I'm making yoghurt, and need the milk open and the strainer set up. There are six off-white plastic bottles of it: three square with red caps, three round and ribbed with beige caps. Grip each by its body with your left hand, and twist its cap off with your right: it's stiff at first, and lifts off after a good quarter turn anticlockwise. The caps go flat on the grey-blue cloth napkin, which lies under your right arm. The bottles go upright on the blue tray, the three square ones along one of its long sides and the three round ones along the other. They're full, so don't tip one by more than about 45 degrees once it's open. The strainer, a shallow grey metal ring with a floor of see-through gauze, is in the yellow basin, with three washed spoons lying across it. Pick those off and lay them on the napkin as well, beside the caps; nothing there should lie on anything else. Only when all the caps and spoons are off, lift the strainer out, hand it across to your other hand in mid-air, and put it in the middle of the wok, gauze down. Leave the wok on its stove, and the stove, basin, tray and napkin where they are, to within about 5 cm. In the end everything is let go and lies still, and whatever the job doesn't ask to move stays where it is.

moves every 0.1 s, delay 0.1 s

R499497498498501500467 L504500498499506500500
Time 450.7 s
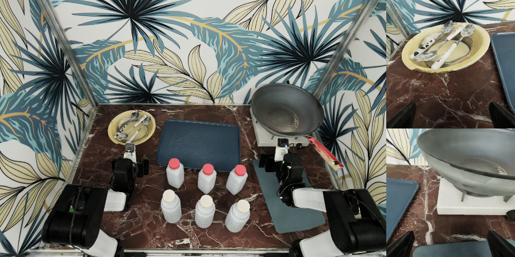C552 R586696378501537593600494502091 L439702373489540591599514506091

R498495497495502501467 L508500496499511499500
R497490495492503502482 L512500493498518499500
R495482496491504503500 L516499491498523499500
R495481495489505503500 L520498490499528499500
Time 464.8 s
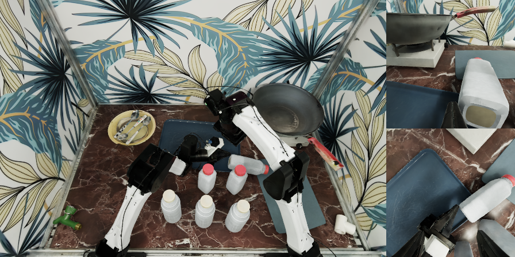C552 R539674379520594528571506430066 L543705379599510511511499401000

R505505497498505503512 L495497499
R510510495497509506512 L490495498
R516513493496515511506 L483493498500502500500
R518507493498520517500 L479491498500503500500
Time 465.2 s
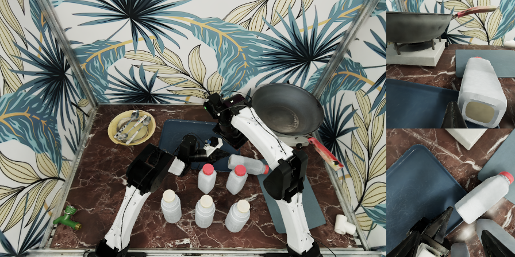C552 R541680377523595521568500427077 L541705379599511511512498401000

R517499494501523521500 L478490499501506500500
R514498495502523523500 L478491499501509501500
R510501494502523523500 L480493499501513502500
R509505495501523522500 L481494499501515503500
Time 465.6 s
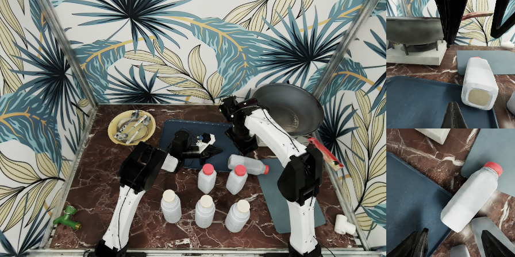C552 R551686373516598511549502413077 L533702381599511509509498400000

R508506495500523522500 L485492500501516502500
R509506497500523522500 L488491499501516502500
R510505496501523522500 L491491497501515501500
R509504496501523522500 L493494496500514501500
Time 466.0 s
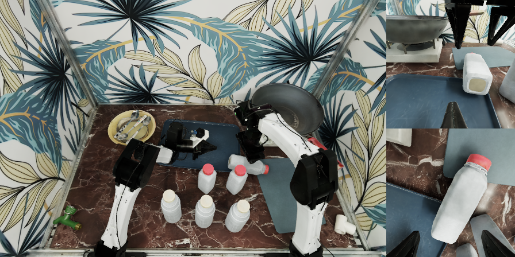C552 R558692369503600504526503403077 L527700383599513498499498400000

R501497500503516518500 L496496494500511501500
R499496502503514517500 L496497494500509501500
R500496503503513516500 L496499494500508500500
R502498499502513515500 L496498496500508500500
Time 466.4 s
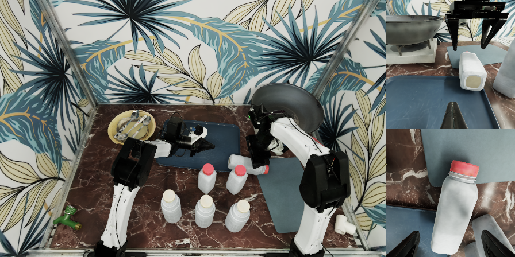C552 R563697367491600501507502400077 L525699384598515491491498400000

R500494501503510512500 L498496498500506499500
R499492503504509511500 L498498498500506499500
R498491503504507511500 L499501496499505499500
R499492501503507511500 L499501496499505499500
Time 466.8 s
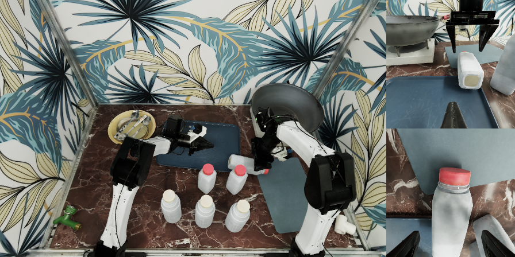C552 R565699366484599501495500400077 L524698384598515488488499401000

R500492501503507510500 L499501497499505499500
R501492502503507509500 L498501498500505499500
R499492502503507509500 L498502498500505499500
R498491502503505509500 L499504497499504499500
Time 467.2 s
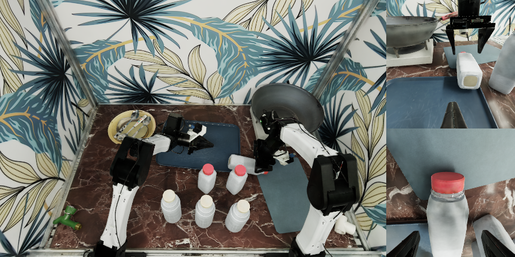C552 R567701365479598500488498401077 L524697384598516486486500401000

R497489503504504508500 L499506496498504499500
R496487504504502506500 L500506496498504499500
R494486504505501505500 L500505497498504499500
R494486504505500505500 L501506498498503499500
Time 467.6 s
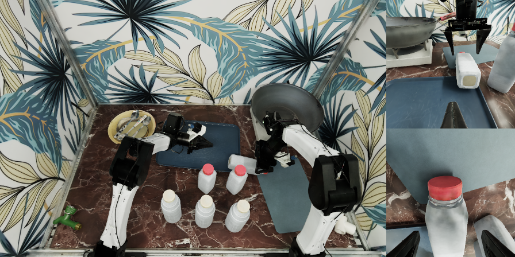C552 R568702365477597500484497401077 L523696384598516484484500401000

R495486504505500505500 L500509498
R496487503504500505500 L500511498497501501500
R496489502504500504500 L500507499
R497494502502500503500
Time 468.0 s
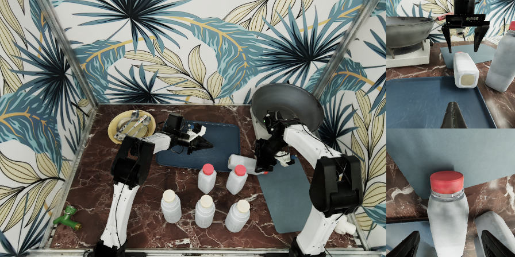C552 R567700365475597503484499401077 L523698383597515482482498402000

R498498501 L500497501
L500497501
L500498501
L500498501
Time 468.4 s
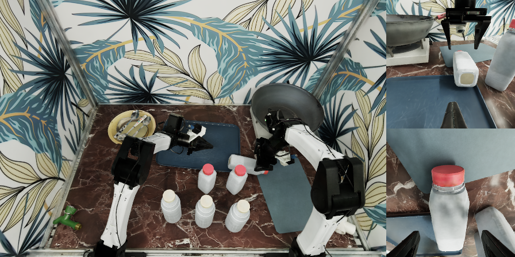C552 R566698365473596505484500401077 L523698383597515481482498402000

L500498501
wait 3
R498509501 L500499500501499500540
R496517501 L500499500501499500540
R493525501500500501500 L500499500500499500540
R493528501 L500499500500499500540
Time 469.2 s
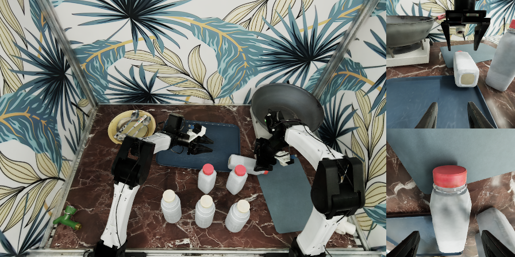C552 R566700366472596506484501401077 L523698383597515482482499402042

R492527502 L500500499500500500535
R492520503 L500500499499500500516
R491517503500500502500
R492516502
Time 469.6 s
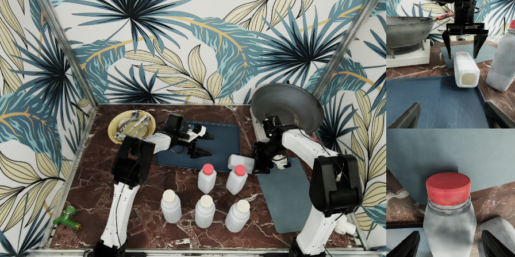C552 R565706366472596506483501401077 L524698384597515482482499402080

R492517500
R493517499
R493516499
R493516498
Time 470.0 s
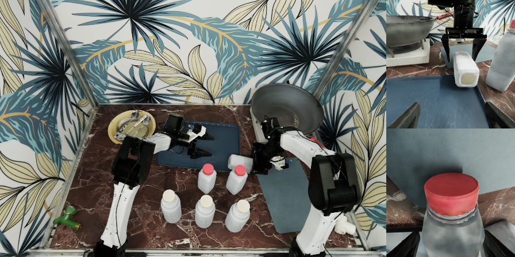C552 R564709367471595507483502401077 L523698383597515482482498402080

R493514498
R494512497
R495510498
R496509497
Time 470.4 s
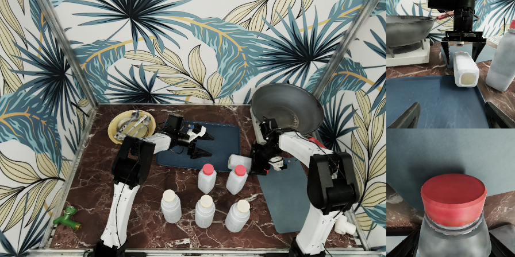C552 R564710367471595507483502401077 L523698383597515482482498402080

R496508496
R496508496497499501500
R496508495497499501500
R497507496
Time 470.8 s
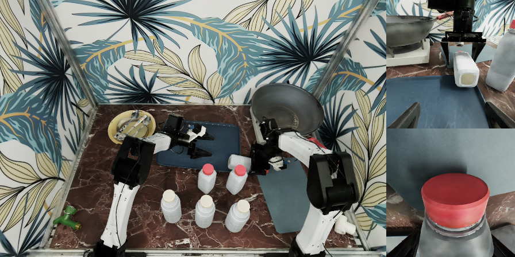C552 R563711367470595507483502401077 L523698383597515482482498402080

R498504497
R498501499
hold
hold
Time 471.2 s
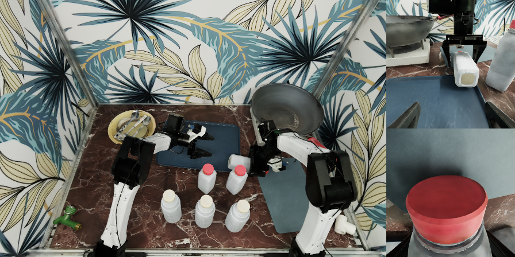C552 R563713366470595505484500401077 L523698383597515482482498402080

hold
hold
R501500500500501500460
R501500500500501500460
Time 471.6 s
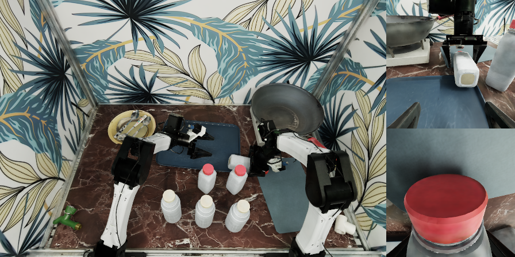C552 R562713366470595505484500401068 L523698383597515482482498402080

R501500500500500500460
R501500500500500500460
R501500501500500500460
R501500501500500500460
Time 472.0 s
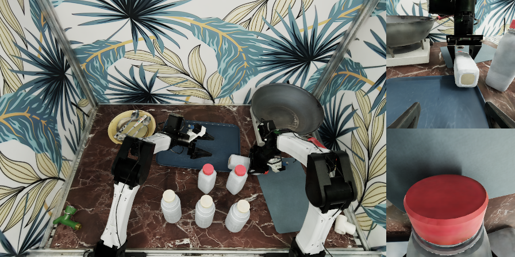C552 R562713366470595505484500401048 L523698383597515482482498402080

hold
R499497502501500501490
R498494504502500501490
R497485506503500502490
R496475508505500503490
R496466508505500503490
R496456508505500503490
R494450512511496502490
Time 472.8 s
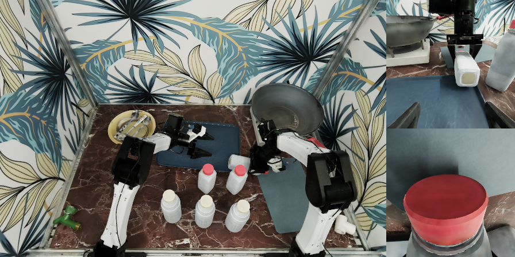C552 R562712366470595504484499401048 L523698383597515482482498402080

R492447515518491501490
R490447517524487499490
R488448520528483498490
R486452523530481497490
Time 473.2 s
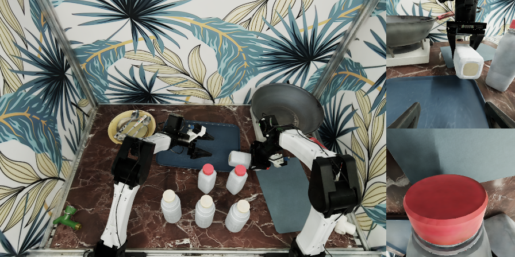C552 R562704367471595510490507401048 L523698383597515482482498402080

R487456525531481497490
R487459525531481496490
R486459526533481497490
R484457528534480497490
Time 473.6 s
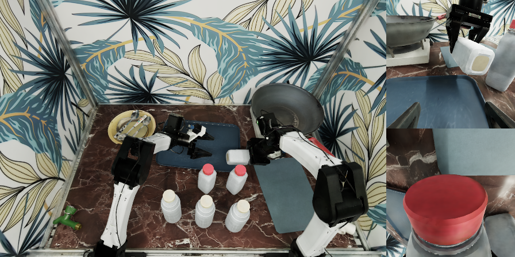C552 R559698370472594522507525403048 L523698383597515482482498402080

R483455529536480497490
R483453530537480497490
R483452530538480498490
R483450531538480498490
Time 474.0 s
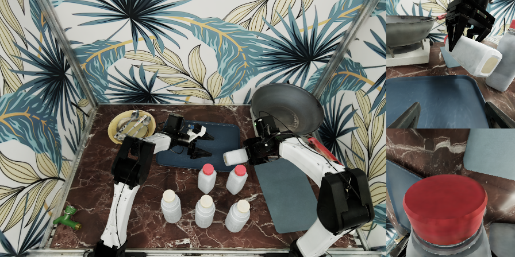C552 R556696371471590534526541413048 L523698383597515482482498402080

R483449532539480499490
R483447532539479499490
R482446531540479499490
R481444530540479499490
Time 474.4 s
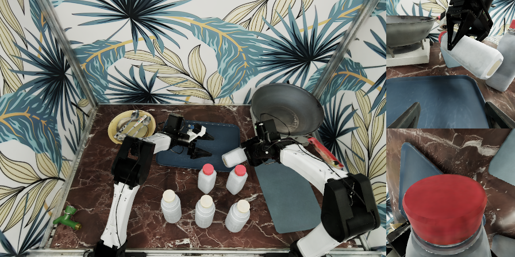C552 R554695374468584545543555428048 L523698383597515482482498402080

R480442529541478500490
R480440528542478500490
R480438527542477501490
R480437527543477501490
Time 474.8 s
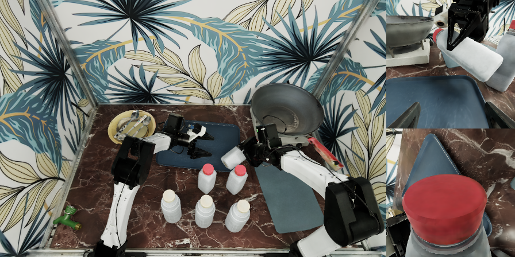C552 R552695375463576553558564449048 L523698383597515482482498402080

R481435527543477501490
R482435526544477501490
R483434525544478501490
R484433524545478501490
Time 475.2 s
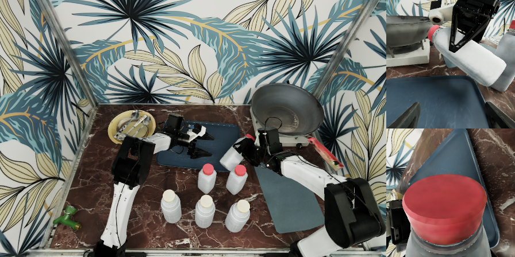C552 R549694377453567557568569475048 L523698383597515482482498402080

R483433523545478501490
R483434521545477501490
R483436520545477501490
R483439518544476500490
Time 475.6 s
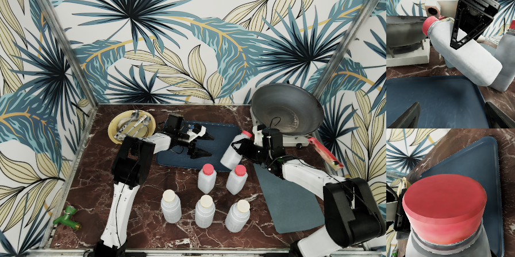C552 R547691379444556561572570503048 L523698383597515482482498402080

R483444517543476500490
R483448515542476499490
R484451512542476499490
R484452510542476499490
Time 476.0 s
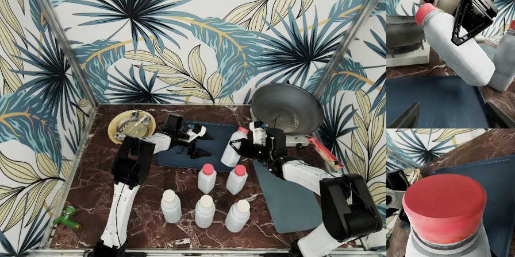C552 R544689381432544558570563534048 L523698383597515482482498402080

R485452508542476499490
R485453507542476499490
R485455505542476499490
R485457504542476499490
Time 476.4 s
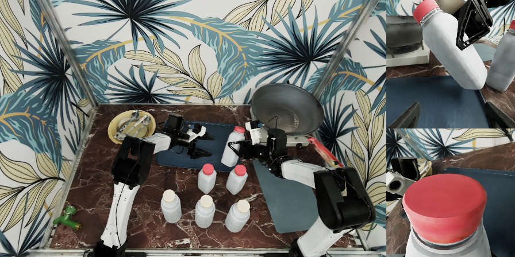C552 R542689381424537553564554555048 L523698383597515482482498402080

R486459503542476499490
R486460502542476499490
R487460502543476499490
R487461502543476499490
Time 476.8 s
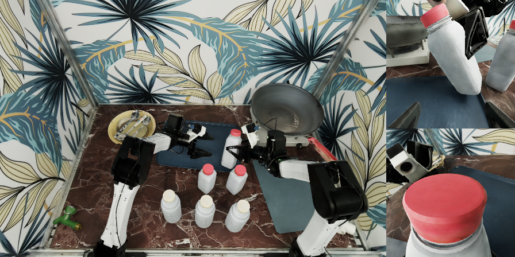C552 R540692380416531543553540575048 L523698383597515482482498402080

R488463503543475500490
R489467503542476500490
R490472502541477500490
R493477502534482501490
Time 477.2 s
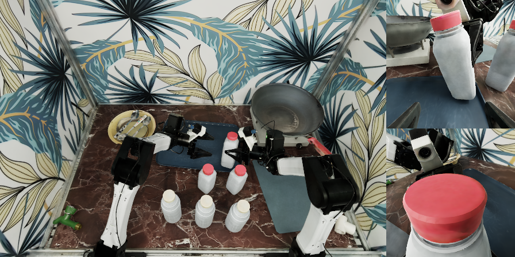C552 R538694379409526532538522590048 L523698383597515482482498402080

R494481503528487502490
R496481504522491503490
R497486505517495502490
R498489506513497501490
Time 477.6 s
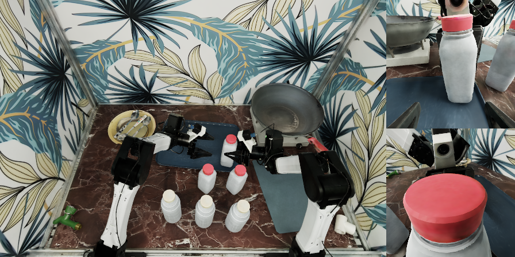C552 R537694378406521525528508596048 L523698383597515482482498402080

R499492506511498501490
R500494506510499501490
R500497506508499500490
R500500506506500500490
